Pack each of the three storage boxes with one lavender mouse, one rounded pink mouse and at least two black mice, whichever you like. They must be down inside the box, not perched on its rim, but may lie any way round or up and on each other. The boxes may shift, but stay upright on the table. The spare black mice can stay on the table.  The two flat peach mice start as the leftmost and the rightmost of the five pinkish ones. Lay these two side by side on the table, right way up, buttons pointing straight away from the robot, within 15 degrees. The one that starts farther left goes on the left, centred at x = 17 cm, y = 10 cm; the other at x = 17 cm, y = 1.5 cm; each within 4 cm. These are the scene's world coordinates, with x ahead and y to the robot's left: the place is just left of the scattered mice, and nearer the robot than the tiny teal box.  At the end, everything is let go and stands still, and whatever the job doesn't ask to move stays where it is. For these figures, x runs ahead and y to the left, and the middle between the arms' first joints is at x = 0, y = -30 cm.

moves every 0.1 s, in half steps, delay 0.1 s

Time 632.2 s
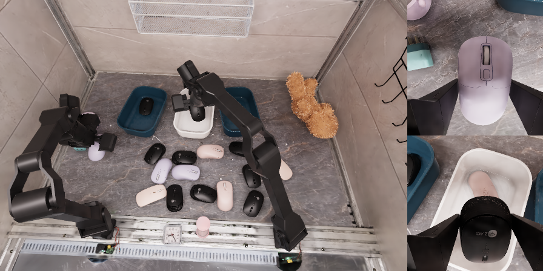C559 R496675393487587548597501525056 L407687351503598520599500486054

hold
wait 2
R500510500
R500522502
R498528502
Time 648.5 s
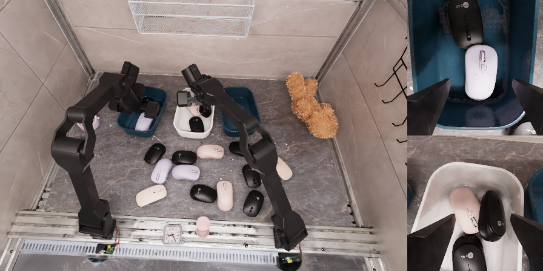C559 R501683406495582557600500508067 L440686389506597525597500477077

L500494500
hold
hold
hold
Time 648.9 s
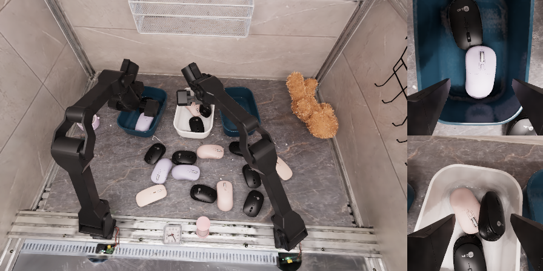C559 R501682406495582556600500508067 L440685389506597525597500477077

hold
L511502487498504500500
L540506456494516502500
L574510408486532507500
L594514363480544509500
L592518328477554513500
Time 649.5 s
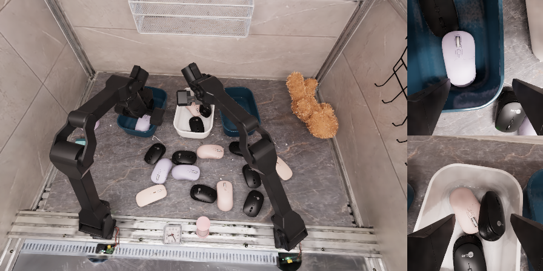C559 R501683406495582556600500508067 L450686377506598518593501464077

L575524302475560517500
L546526294475564521500
L515528301477564521500
L488524322481560521500
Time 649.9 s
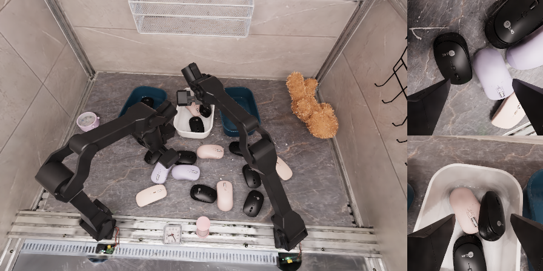C559 R501683406495582556600500508067 L463689338498600500570501428077

L471522355485552519500
L465518396489540515500
L473512439492524508500
L489504474498510504500
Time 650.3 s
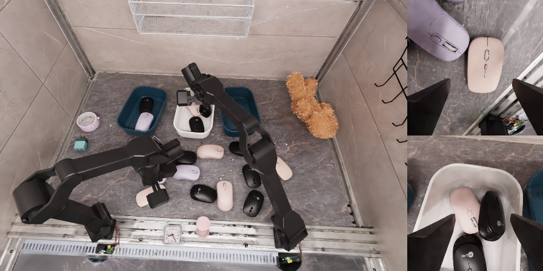C559 R501683406495583556600500508067 L458693311486599493543500410077

L498500494
hold
hold
hold
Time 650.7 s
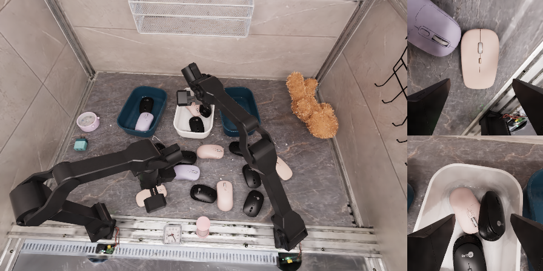C559 R501683406495583556600500508067 L457693310484599493540500408077

R500498498500498498500
R502502490498492494500
R505504480493486488500
R507504470491478484500
R508506462487470481500
R514508455485462479500
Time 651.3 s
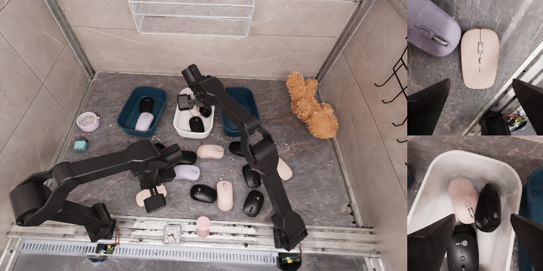C559 R502683401496586552598493519067 L457693310484599493540500408077

R515508445483458477500
R515508439481452475500
R519506435479450475500
R521506429479446475500
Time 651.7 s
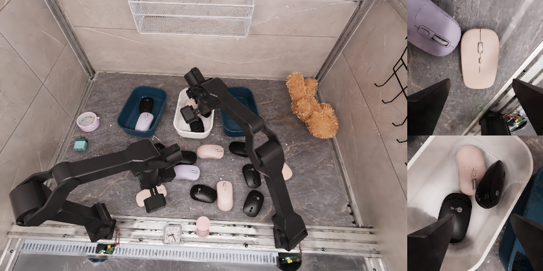C559 R506684391496592539585482549067 L457693310484598493540500408077

R523504427477446477500
R523504425477444479500
R525500427477444483500
R525500427479446487500
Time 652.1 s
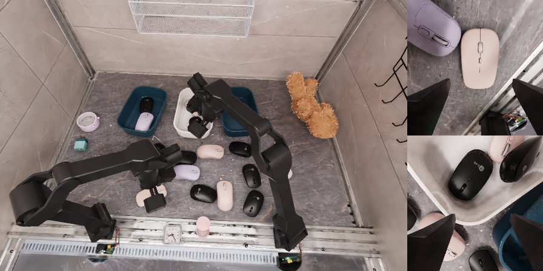C559 R510685376498597523557482580067 L457693310484598493540500408077

R523500429479450487500
R521498435480454491500
R519496441482458493500
R518498449484464495500
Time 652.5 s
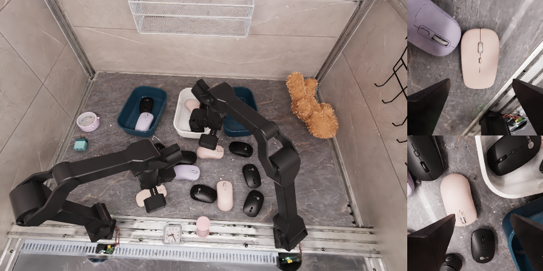C559 R515684363500600508526492596067 L457693310484598493540500408077

R516498459488470497500
R513498469492478498500
R505498482496488500500
R502498494
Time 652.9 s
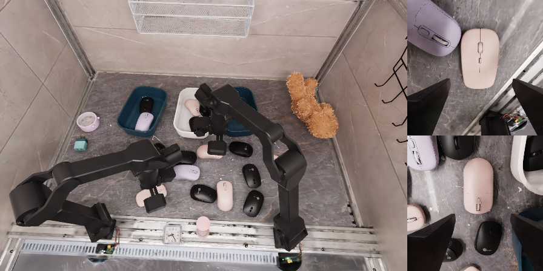C559 R518684356501600500508500600067 L457693310484598493540500408077

hold
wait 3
R500510500 L500506500
R500522502 L502512500
R498528502 L500516500
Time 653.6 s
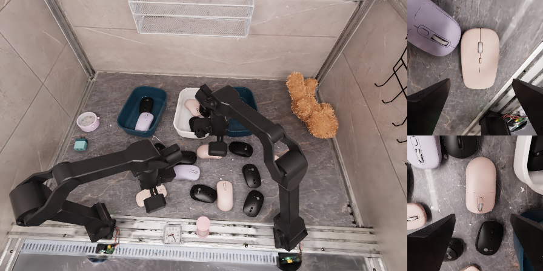C559 R518685355501600500507500600067 L457694310484599493540500408077

R498528502 L500516500
R500530500 L500514500
R500530500 L500514500
R500530502 L502514502
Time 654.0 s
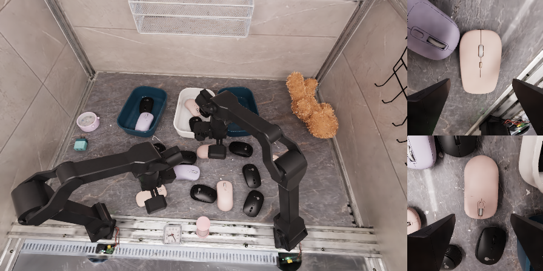C559 R518690355501600500507500600067 L457697309484599493540500408077

R498530502 L500516500
R500530502 L500514500
R500530500 L500516500
R500528500 L500516500
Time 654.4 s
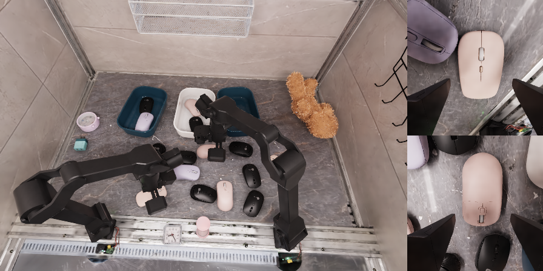C559 R518696355501600500507500600067 L457700310484599493540500408077

R500528502 L500516500
R498528502 L500514500
R500530500 L500514500
R500526500 L500514500
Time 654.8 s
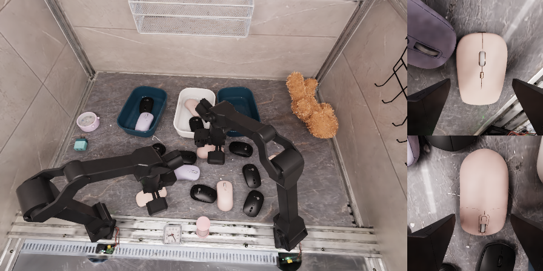C559 R518701355501600500507500600067 L457702310484599493540500408077

R500524500 L500512500
R500514500500500500472 L500508500500500500462
R500508500500500500472 L500506500498500500462
R500496502500500500483 L500498500500500500477
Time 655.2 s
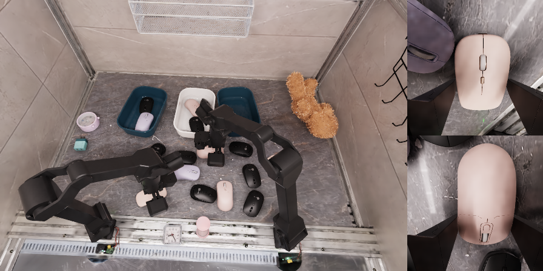C559 R518705355501600500507500600056 L457704310484599493540500408057

R500488500498500498486 L500494500500500500488
R500480500500500500486 L500488500500500500489
R500474500500500500486 L502484500500500500489
R500472500 L500484500
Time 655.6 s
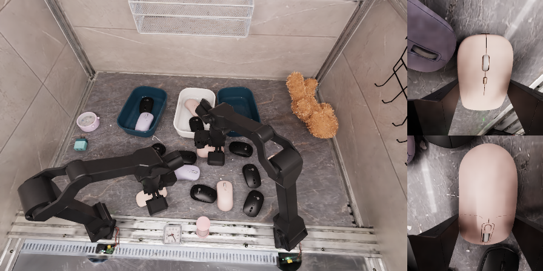C559 R518703355501600499507500600054 L457703310484599493540500409051

R498472500 L500484500
R500472500 L502484502
R500472502 L502484502
R500470502 L500484500
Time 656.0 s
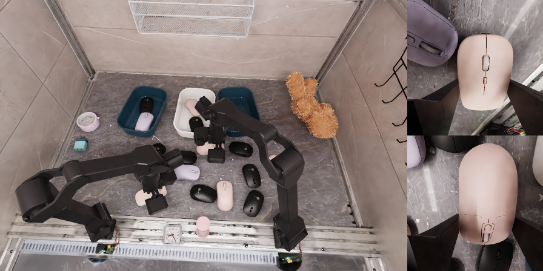C559 R518697355501600499507501600054 L458700310484598493540500408051

R500470502 L500482500
R498472500 L500482500
R500472500 L502484500
R500472502 L502484500
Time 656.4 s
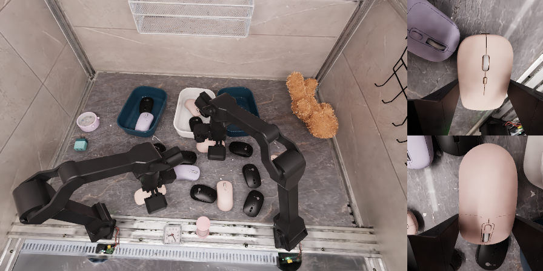C559 R518692355501600499507501600054 L457697310484598493540500409051

R500470502 L500484500
R500470500 L500484500
R500472500 L500484500
R498482500 L500490500
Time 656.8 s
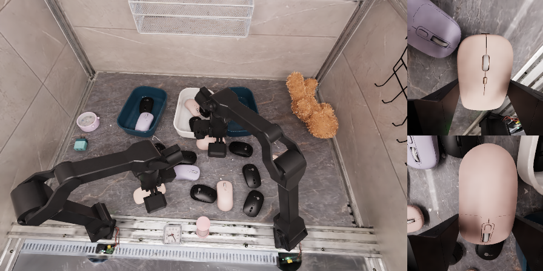C559 R518686355501600499507501600054 L457694310484598493540500408051

R498494500 L500496500
hold
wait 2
L500498504500498500490
L495498512500492500490
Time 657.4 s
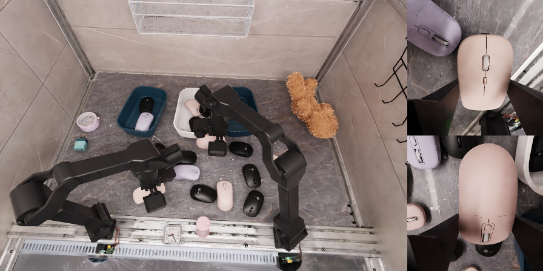C559 R518685355501600499507501600054 L457693310484598493541500409051

L485500523500486500490
L473502531500480500490
L462502538500476500490
L454500542500470500490
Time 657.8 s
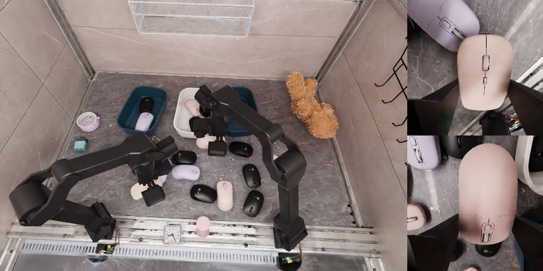C559 R518685355501600499507501600054 L454693315485599491551500414051

L444500545500464500490
L434500545500462500490
L424500542500460500490
L418500538500458500490
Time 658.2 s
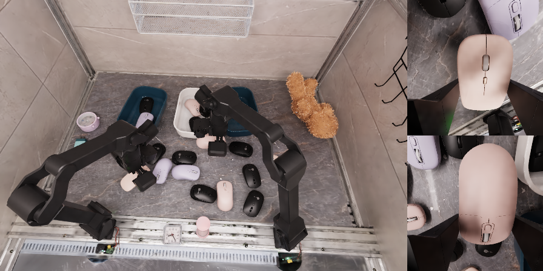C559 R518685355501600499507501600054 L442693323488599488571500430051

L411500530500456500490
L409500520500456500490
L408500512498456500490
L410500504500458500490
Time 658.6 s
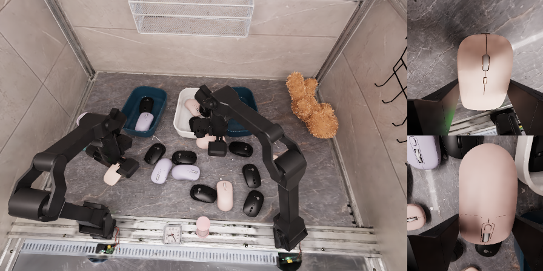C559 R517685355501600499507501600054 L424693329493599485589500455051

L414500494500460500490
L419500488500462500490
L431500483500466500490
L441500483500472500490
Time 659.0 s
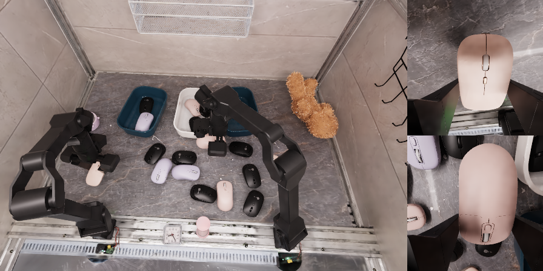C559 R517685355501600499507501600054 L407693328497599483598499481051

L453502482498478500490
L465502486498484500490
L480500491500490500490
L492500498
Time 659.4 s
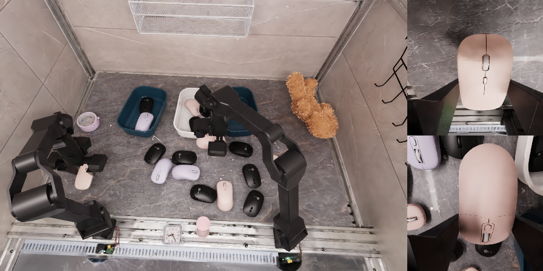C559 R517685355501600499507501600054 L399693325500598483600499496051

hold
hold
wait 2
R500500508502504502490
R503500530506518504490
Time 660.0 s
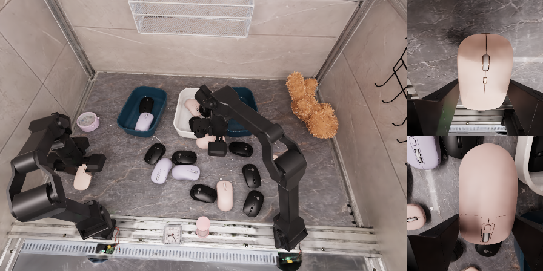C559 R517685355501600500507500600054 L398693325500599483600499497051

R507500558510536510490
R514498585513552513490
R521496605517564517490
R530496619519572521490
